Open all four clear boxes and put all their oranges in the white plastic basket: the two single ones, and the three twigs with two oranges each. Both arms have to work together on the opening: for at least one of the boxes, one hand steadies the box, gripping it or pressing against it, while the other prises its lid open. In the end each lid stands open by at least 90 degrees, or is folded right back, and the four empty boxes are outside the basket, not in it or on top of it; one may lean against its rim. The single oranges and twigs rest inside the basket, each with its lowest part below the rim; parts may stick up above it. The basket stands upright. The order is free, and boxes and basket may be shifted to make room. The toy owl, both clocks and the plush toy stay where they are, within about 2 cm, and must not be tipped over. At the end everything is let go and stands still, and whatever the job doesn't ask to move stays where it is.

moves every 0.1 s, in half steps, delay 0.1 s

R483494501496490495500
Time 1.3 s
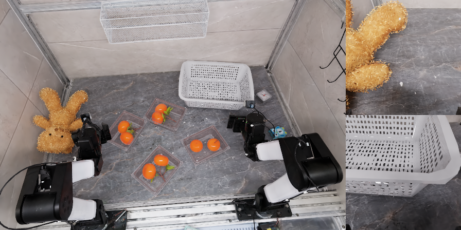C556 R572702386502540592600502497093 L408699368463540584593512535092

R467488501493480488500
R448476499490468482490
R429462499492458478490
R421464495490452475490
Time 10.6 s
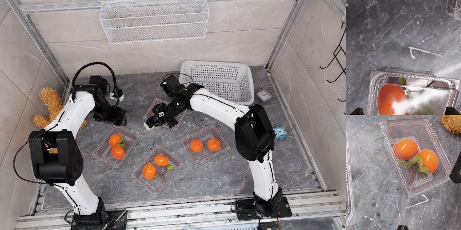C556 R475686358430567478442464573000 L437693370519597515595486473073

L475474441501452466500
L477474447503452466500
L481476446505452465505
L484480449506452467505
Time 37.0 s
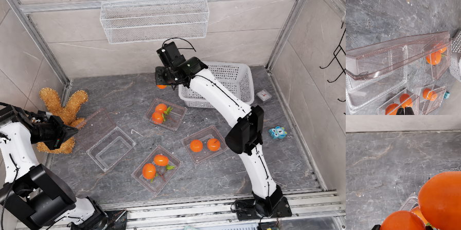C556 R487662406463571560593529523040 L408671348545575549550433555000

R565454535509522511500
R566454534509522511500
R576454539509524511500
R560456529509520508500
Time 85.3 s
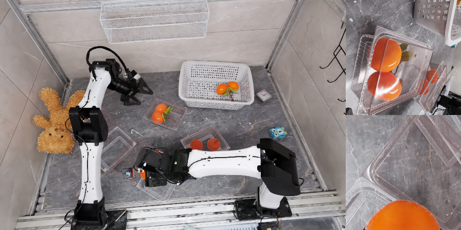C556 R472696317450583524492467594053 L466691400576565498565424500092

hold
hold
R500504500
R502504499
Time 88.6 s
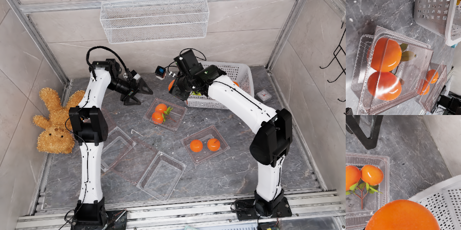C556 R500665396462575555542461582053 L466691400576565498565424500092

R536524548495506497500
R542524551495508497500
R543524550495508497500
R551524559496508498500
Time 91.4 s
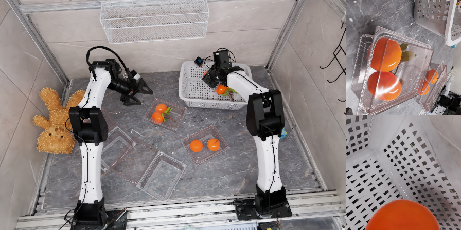C556 R540697440479571567563457565053 L466691400576565498565424500092

R504560499494500499500
R505564496492500499500
R505564496492500499500
R505566496492500499500
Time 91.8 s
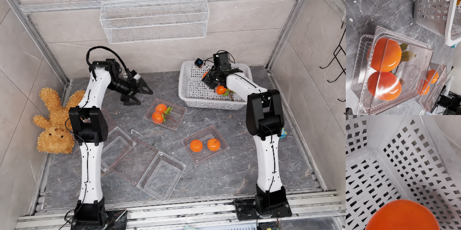C556 R540699440479570568563457564053 L466691400576565498565424500092

R505564493492500499500
R505558493492500499500
R505552493493500498500
R505546493493500498500
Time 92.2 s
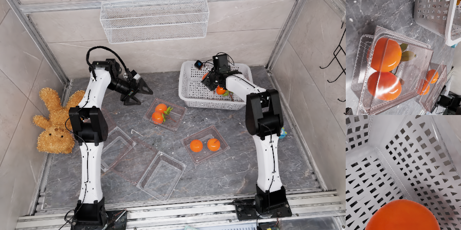C556 R540702440479570568563457564053 L466691400576565498565424500092

R505546493492500499500
R505546493492500499500
R505544493492500499500
R505542493492500499500
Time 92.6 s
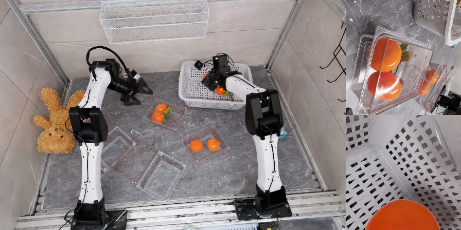C556 R540703440479570568563457564053 L466691400576565498565424500092

R505532493494500499500
R503520495
R500508497
R498494501
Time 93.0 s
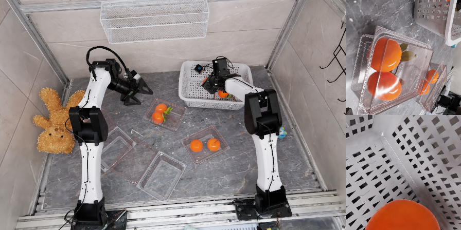C556 R541709439480573565563459566053 L466691400576565498565424500092

R497490503
R497490503
R498492501
R500492503
R498492501
R498492501
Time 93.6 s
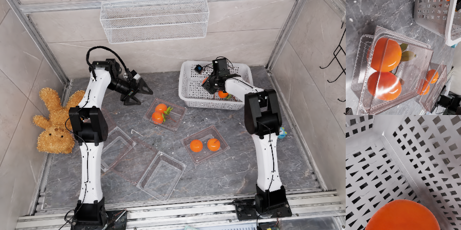C556 R541709439479573565563459566053 L466691400576565498565424500092

R498494501
R498494501
R500494500500500500514
R500494500500500500505
R500492500500500500514
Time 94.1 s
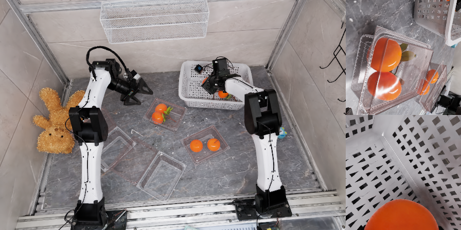C556 R541709439479573565563459566062 L466691400576565498565424500092

R500492500500500500510
R500492500500500500517
R500492500500500500510
R500462500500500500505
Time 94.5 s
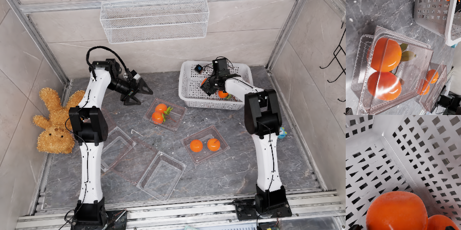C556 R541709439479573565563459566080 L466691400576565498565424500092

R500432500
R500428500
R494414489498498501500
R488410476495496504500
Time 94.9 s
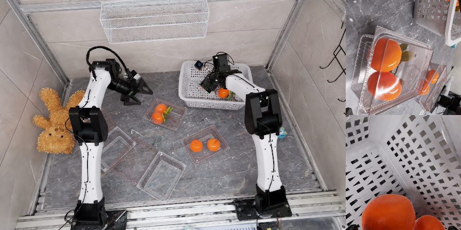C556 R541701440479573565563459566080 L466691400576565498565424500092

R482404471493494504500
R468420451488488507495
R454444431483484511495
R441468412475480513492
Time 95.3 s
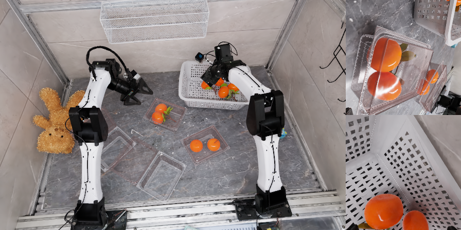C556 R539689437475574563562462569076 L466691400576565498565424500092

R446486428478484511492
R447496422476484512492
R449498418475484513492
R444492406473482514492
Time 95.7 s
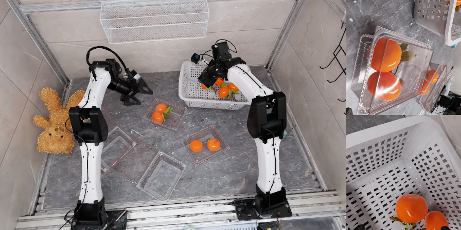C556 R532687429467577554558471576066 L466691400576565498565424500092

R454488424479486512492
R453486420477484513492
R453488414475484513492
R452492400470484514492
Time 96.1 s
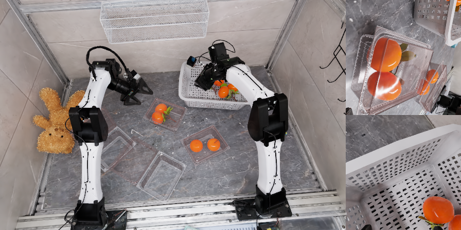C556 R526685420459579545553481582054 L466691400576565498565424500092

R460492416475486510492
R459494412473486512492
R461498408472486513492
R458502395467484514492
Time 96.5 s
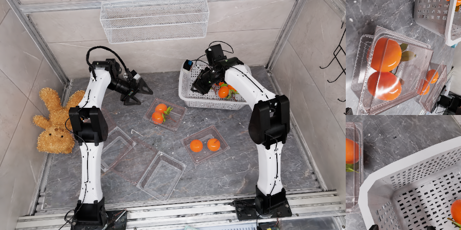C556 R520684409452581533548493587043 L466691400576565498565424500092

R465500413475486510492
R463506414475486510492
R465518410473486512492
R465528397467486514492
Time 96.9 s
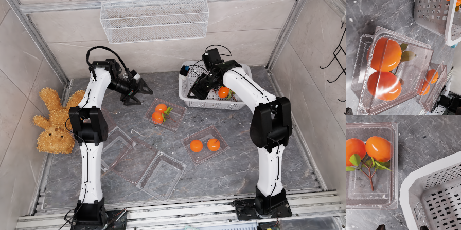C556 R515685397446582520542506590029 L466691400576565498565424500092

R471520418475488510492
R472522425478490511492
R476524429480490511492
R476532427479490512492
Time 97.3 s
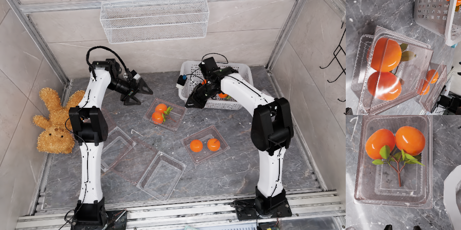C556 R512691386442581507537519591018 L466691400576565498565424500092

R475528435480490511492
R479514455488494510494
R482508463492494509495 L497502500
R487508465494496508495 L497504500
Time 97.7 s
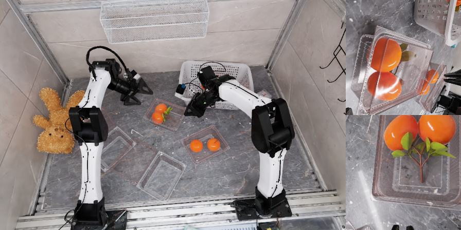C556 R510696380439580500534526590006 L466691400576565498565424500092

R488508463492496506495 L496506498
R488508463492496506500 L499506498
R488506466492494506500 L497502500
R489506468494494505500
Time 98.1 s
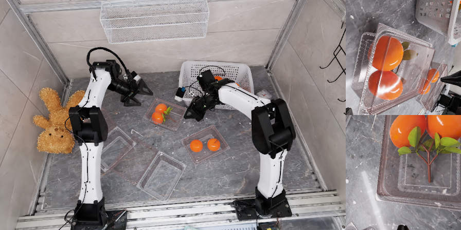C556 R509698378438579498533528590000 L466692400576565497565424501092

R489506468494496505506 L497500503
R491508466493496504500 L496502501
R492504471493496504500 L497502500
R491498476495496504500
